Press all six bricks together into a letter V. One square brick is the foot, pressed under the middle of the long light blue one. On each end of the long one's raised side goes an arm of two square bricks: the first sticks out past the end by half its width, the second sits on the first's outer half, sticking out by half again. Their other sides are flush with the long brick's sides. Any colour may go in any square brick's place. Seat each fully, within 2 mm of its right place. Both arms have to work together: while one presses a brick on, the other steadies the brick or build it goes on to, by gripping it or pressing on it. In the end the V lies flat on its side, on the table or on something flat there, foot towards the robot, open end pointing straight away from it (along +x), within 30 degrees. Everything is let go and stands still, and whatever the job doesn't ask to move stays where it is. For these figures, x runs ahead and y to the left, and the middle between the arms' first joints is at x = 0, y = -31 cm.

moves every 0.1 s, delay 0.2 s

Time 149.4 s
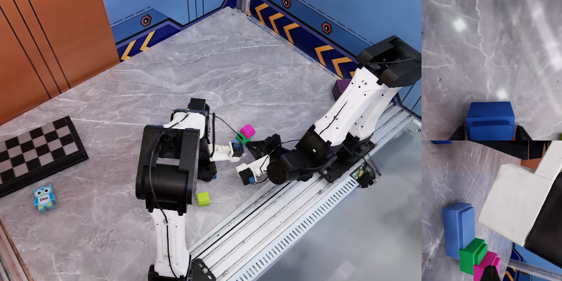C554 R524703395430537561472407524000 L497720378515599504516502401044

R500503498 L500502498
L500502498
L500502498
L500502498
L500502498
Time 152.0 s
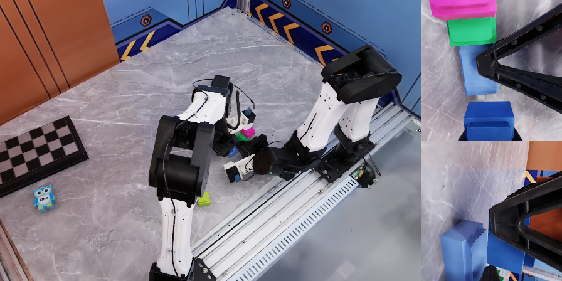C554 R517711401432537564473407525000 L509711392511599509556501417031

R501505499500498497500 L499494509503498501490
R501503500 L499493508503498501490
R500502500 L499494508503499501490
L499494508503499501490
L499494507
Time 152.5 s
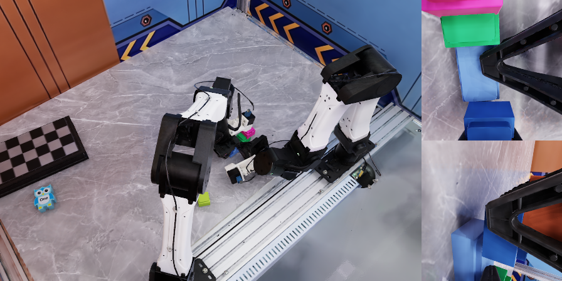C554 R518713401432539563470408525000 L509713392510599507558500418031

L499496504
L499498502
hold
hold
hold
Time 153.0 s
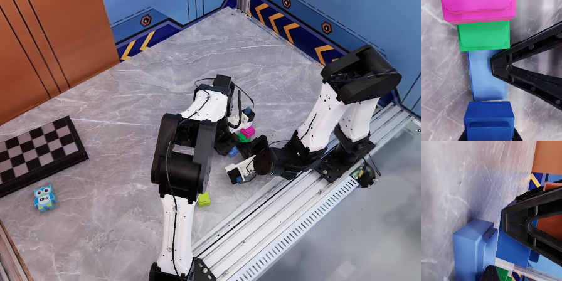C554 R518713401432540562468408524000 L509712394509599509559502419031

R500503499499499499500 L503501501500497499490
R501505498499499498500 L505503502501494499490
R502507498499498497500 L505505502501494499490
R502508498498498496500 L505506503501496499490
R502508498499498496500 L504507501
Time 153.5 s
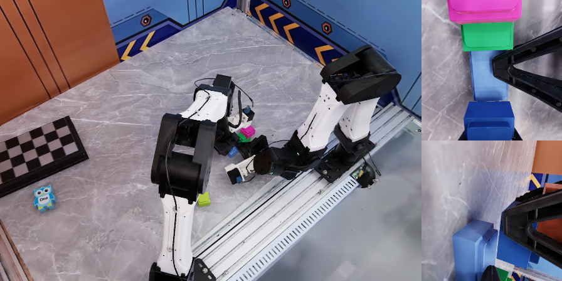C554 R517713401432540562468408524000 L509712394509599510561502421031

R503507498499498496500 L503508500
R503507498499498496500 L502509499
R503507498499498496500 L502510498
R503507498499498496500 L502509498
R503507498499498496500 L501508497
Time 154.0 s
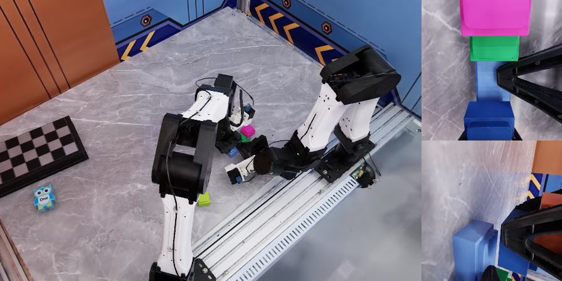C554 R517713401432540562469408524000 L510712395510599512563503423031

R503507498499498496500 L501508497
R503507498499498496500 L501508496
R503506499499499496500 L501508496
R503506499499499496500 L500507496
R503506499499499496500 L500504497
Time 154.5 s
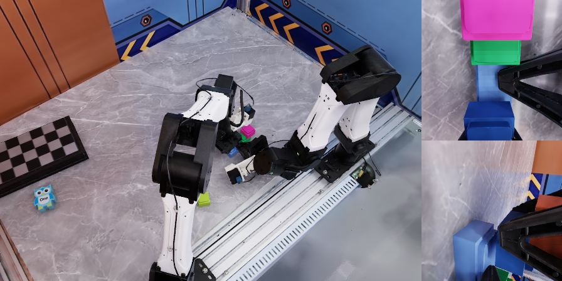C554 R517713401432540562468408524000 L510713396510599512563503423031

R502506498499498497500
R502506498499498497500
R502506499499499497500
R502506499499499496500 L499501499
R503506499499498496500 L499503498499500500490
R503506498499498496500 L498507495498500501490
R502506499499499496500 L496512492496500502490
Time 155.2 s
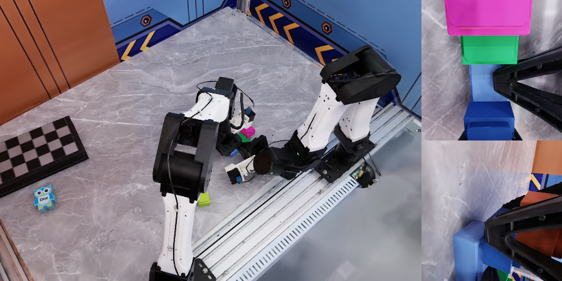C554 R517713401432540562468408524000 L510714395510599511563502422031

R503506499499499496500 L495511493496500502490
R503506498499498496500 L495510493496500502490
R502506498499498497500 L495509492496500502490
R502506498499499497500 L495507492496500502490
R502506499499499496500 L496507492496500502490
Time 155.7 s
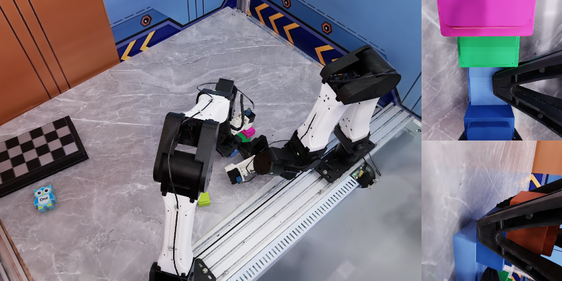C554 R517713401432540562468408524000 L510716395510599511563502422031

R503506499499499496500 L495507492496500502490
R502506498499498496500 L496507492496500502490
R502506498499499497500 L496507493497500502490
R502506498499498497500 L498506494497500501490
R499495501501502502500 L500500499500501500490
R496484504502505508500 L503494505502501498490
R496484504502504507500 L503494504502501498490
R495485503501504507500 L502495504
R495485503501504507500 L502495503502501499515
R496485503501504507500 L502495503502501499515
R495485503501504507500 L502495503502501499511
R495485503501504507500 L503493505
R496486503501504507500 L503493505
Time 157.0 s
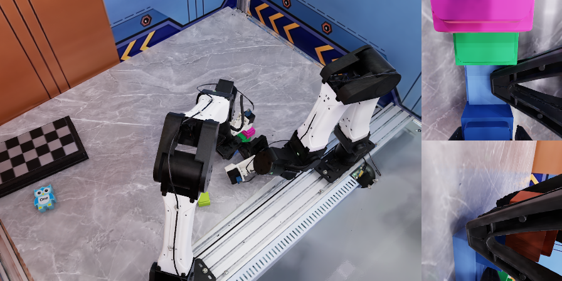C554 R517713401432540562468408524000 L510716394510599510563502422044

R496486503501504507500 L503493505
R496489502501503506500 L502493505
R497492501501502504500 L502493505
R517488494501501497500 L502494505
R537482487502501490500 L502494505
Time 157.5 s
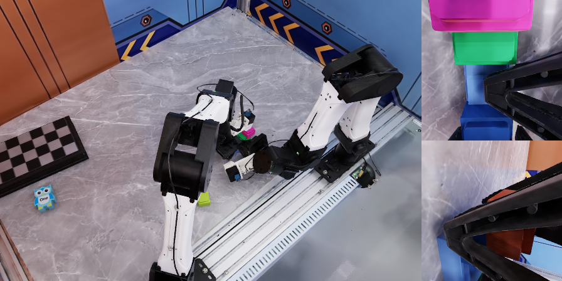C554 R517710402433536564472407524000 L510716394510599510563502422044

R542485487492499497500 L508491511508501492500
R541498494483498503500 L514489518515502485500
R537516494473498507500 L516490517520502479500
R530524482465495510500 L513490514522502476500
R501517461457491515540 L510490514523501475500
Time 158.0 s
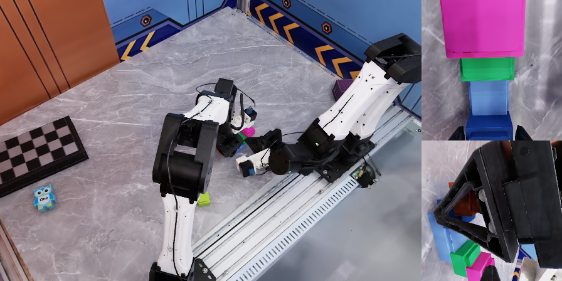C554 R525700397428537559482408535000 L513715397517597516562503421044

R479511448453488518540 L510489515523502475500
R465507444453487517532 L508492512520501479500
R461504442453485518507 L505494508517501482500
R461500442452484518500 L501498503511500488500
R460495442452483519500 L497501499506498492500
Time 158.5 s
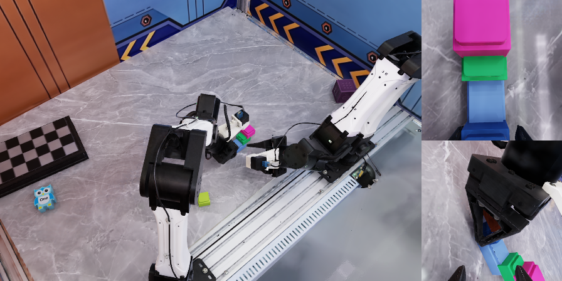C554 R523704386416543533495432573044 L514716397540585534562502422044

R462493442453481518500 L498498501504498495500
R464492443455480518500 L499496501503499497500
R471497451462482513500 L500495501502499497500
R476502457469484509500 L499495500502499497500
R486507470479488503500 L499495500502499497500
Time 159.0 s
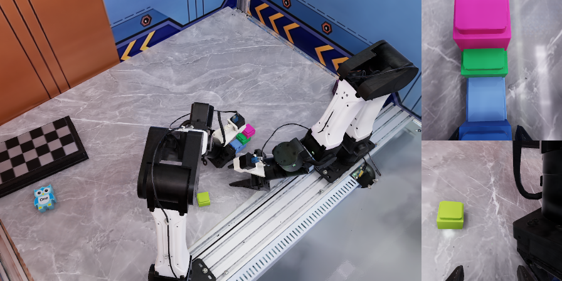C554 R510709371408538501491475596046 L514717397545581539563502422044

R495515480488491498500 L499496500502498498500
R501512487493493498500 L499497500
R502508490496494498500 L500498500
R502505491497495499500
R502503492498495500500
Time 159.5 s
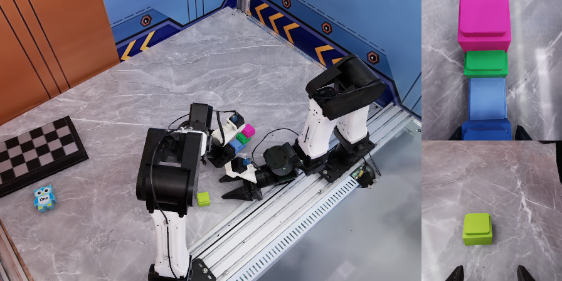C554 R506714365407536488485494599046 L514716397546579541563503423044

R502502492498495500500
R502503493499495500500
R502504494499496499500
R502504496
R502502498
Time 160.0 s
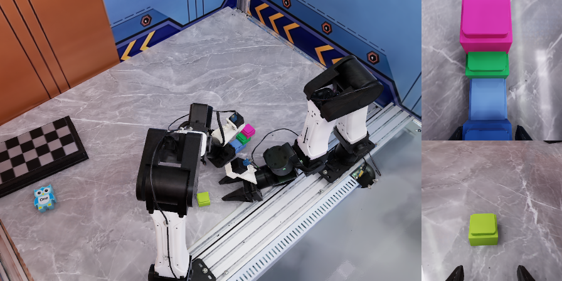C554 R506714363408535485483496598046 L514716397546579541564503423044

hold
hold
hold
hold
hold
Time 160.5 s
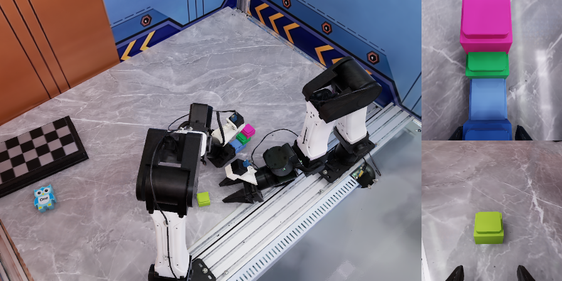C554 R506715362408536483481497598046 L514716397546579541564503423044

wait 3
R500500500 L499501499499501500476
R500500499 L499501498499501500476
R493499497500498501500 L499495496497500500486
R485499494499498503500 L498489494495499501490
R479499493499498503500 L495473493492494502490
R476499492499498504500 L494459495491490504490
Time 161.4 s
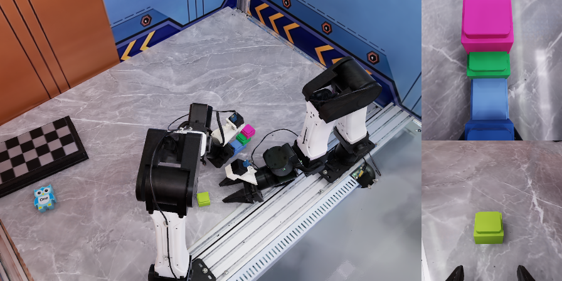C554 R506715362408536483480497598046 L513716396546579540564502423031

R476497493499498504500 L489440495491482506490
R477500494499499503500 L486433490489475509490
R484502496 L476443473489472509490
R490503498500500500500 L467458459490471508490
R496504500501499499500 L454483445490470507490
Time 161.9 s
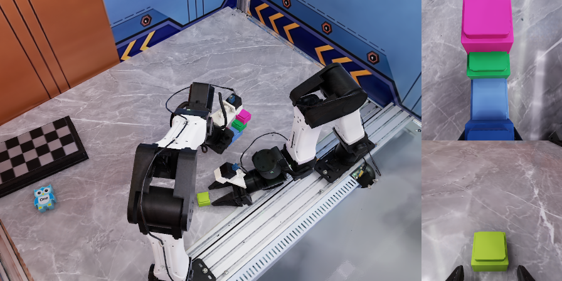C554 R498716360408534482480497598046 L510695396536583542576500435031

R498504500501500499500 L448499440492469507490
R498505500501500498493 L444509438493469506490
R499507500501500498493 L445509440495469506490
R499506500 L444505442498466506490
R499505500 L443503441500464506490
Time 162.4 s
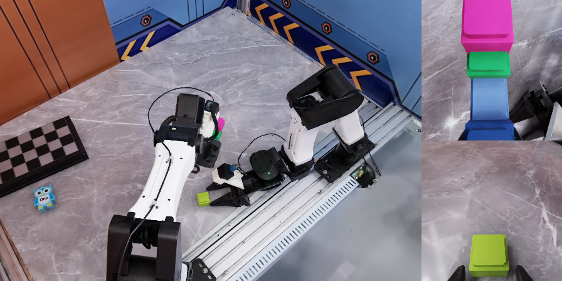C554 R497717360408534482479497598041 L495686375516587546593502464031

R499504500 L460502447506460504490
R498503500 L478501453511458504490
R498503499 L504521474514464500490
R498503499 L516540493517468497490
R498503500 L511551503510477498490
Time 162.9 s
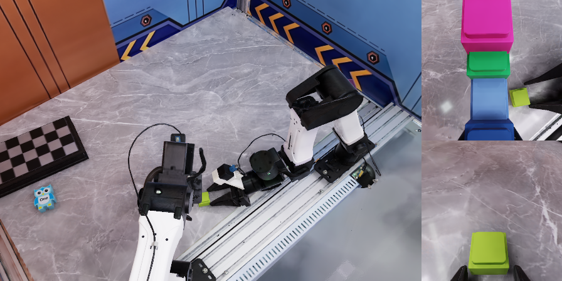C554 R497718360408535482479497598039 L483685354494582558600505504031

R499502500 L506544508507487499490
L500522512507491499490
L502512511506496501490
L501503509504497502490
L499500508503497502490
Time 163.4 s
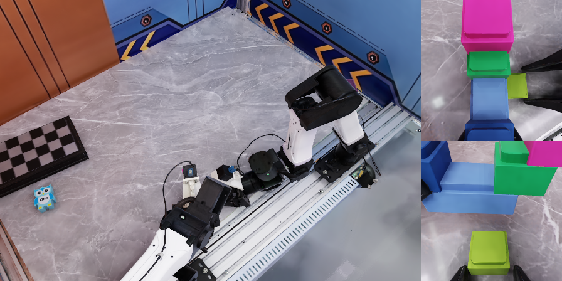C554 R497718360408536482479497598039 L488705350488580558598503517031

L497498507503497503490
L496497506503497503490
L496498504503498503490
L495498504502497504490
L495499503502498503490
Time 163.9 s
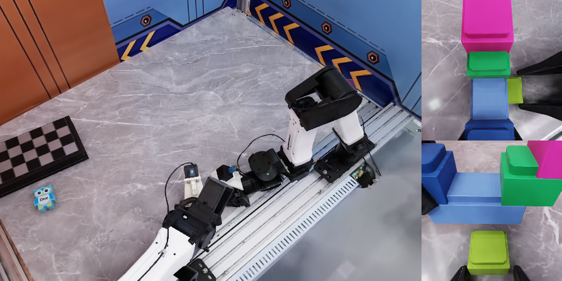C554 R497718360408536482479496598039 L489705351488580559598501518031

L497499502501499503490
L498498501
L499499501
hold
hold
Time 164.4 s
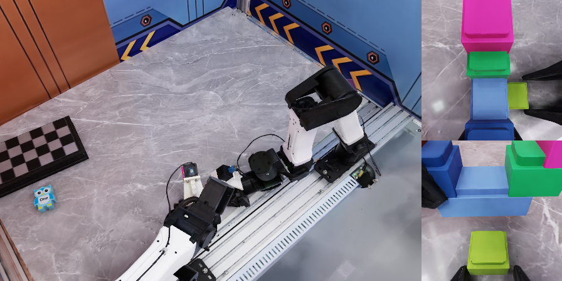C554 R497718360408536482479496598039 L488705352484578561598504520031

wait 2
R500500500500500500495 L503501500
R500500500500500500495 L506502501
R500500499500500500492 L510504503500501499490
R500500500500500500494 L513504505
L513502506
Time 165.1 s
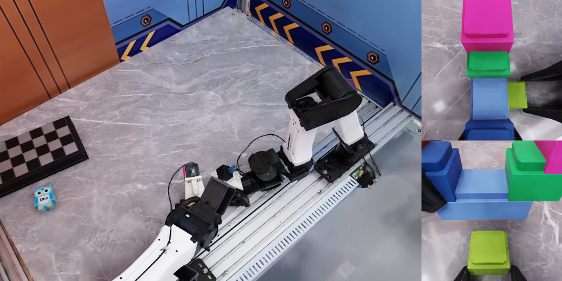C554 R497718360408536482479496598034 L489706352485578560598505519031

L512501506502499498490
L509498506503499498490
L507496506503499498490
L504495505503499498490
L502496503502498498490
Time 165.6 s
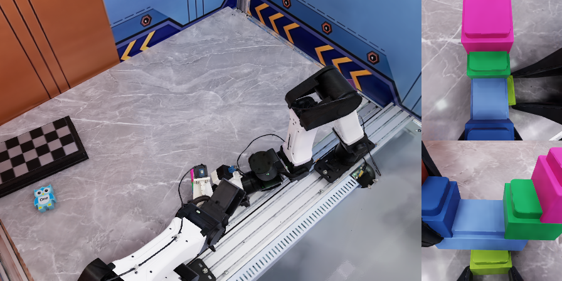C554 R497718360408536482479496598031 L493709353485579559598506517031

L502496502
L501496502
L501496502
L501497502
L501497502
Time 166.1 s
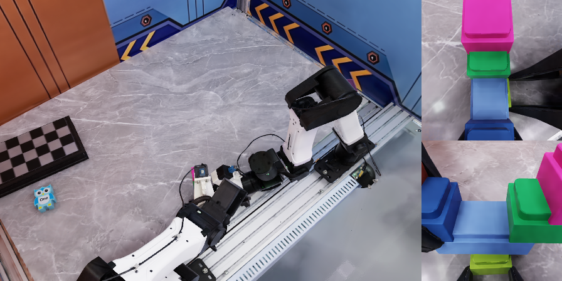C554 R497719360408536482479496598031 L494708353486579560598505517031

L501497502
L501497502
L501498501
hold
hold
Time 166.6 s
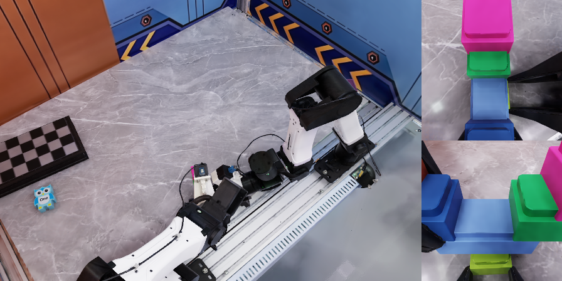C554 R497719360408536482479496598031 L494708354486578561598504518031

hold
L502501502501500500490
L504501503
L505502504
L504502503
L502501503
L502501502
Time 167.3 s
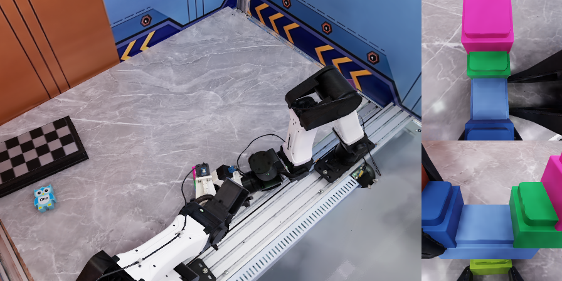C554 R497719360408536482479496598031 L495709354485579560598505518031

L501502501
L500503500
L500504500
L499504499
L499504499
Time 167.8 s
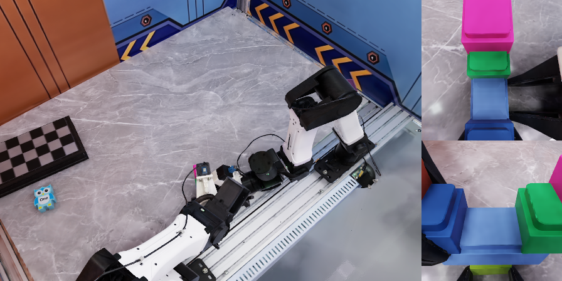C554 R497719360408536482479496598031 L495708355486578561598503519031

L499504498
L498504498
L498504497
L498503498
L499502499
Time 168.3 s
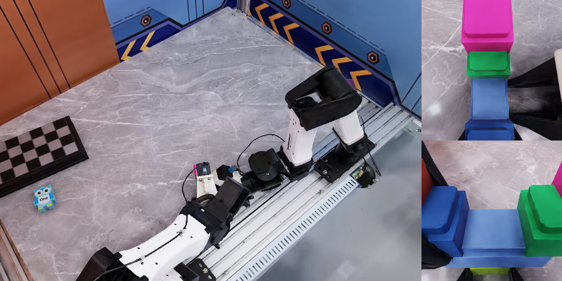C554 R497719360408536482479496598031 L496709355486577562598503519031

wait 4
L500502498
L500504497499500500490
L500508493497501500490
L501510490495501499490
L500518483491503500490
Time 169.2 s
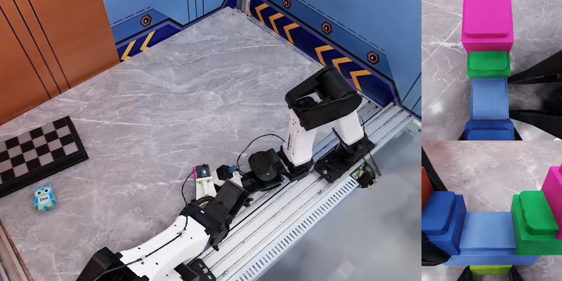C554 R497719360408536482479496598031 L495710354485578561598504518031

L500525475486504500490
L500525476486505500490
L499523476486504501490
L499522477486505501490
L499522477486505501490
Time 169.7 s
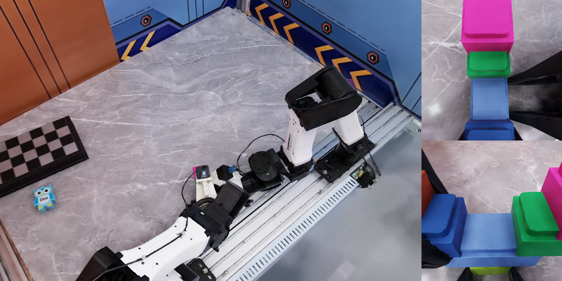C554 R497719360408536482479496598031 L495710355486577562598503519031

L499522477486505501490
L499522476486505501490
L500520478486504500490
L500519478487504500490
L500519478487505500490
L500523474484506500490
L500527471482506501490
L500527471482506501490
